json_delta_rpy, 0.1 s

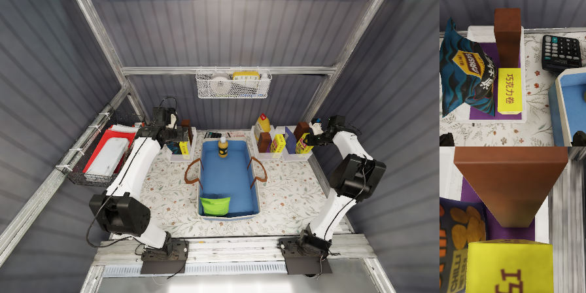R 507 -475 149, 57 4 -82, 4 -100 -3, 36. L 459 269 281, 71 -2 -71, -3 -100 0, 88. Camera -50 61 797, 63 -1 -77, -2 -100 -1

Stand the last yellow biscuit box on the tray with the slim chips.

{"right": {"position": {"x": 0.8, "y": -0.5, "z": -2.8}, "rotation": {"roll": 0.1, "pitch": 0.2, "yaw": 0.0}, "grip": 0.32}, "left": {"grip": 1.00}}
